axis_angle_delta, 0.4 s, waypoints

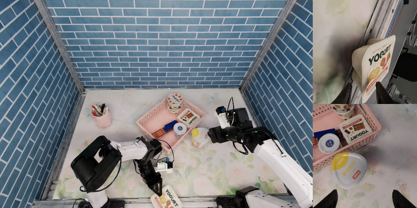R 285 -231 181, 56 14 -82, 25 -97 1, 79. L 63 58 50, -65 -39 -65, -54 -37 76, 39. Camera -115 77 874, 64 -2 -77, -2 -100 1

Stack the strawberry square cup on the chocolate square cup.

right gripper: 7.9
left position: 0.3 -0.8 0.1; rotation: -0.84 -0.41 0.36 2.0; gripper: 3.9
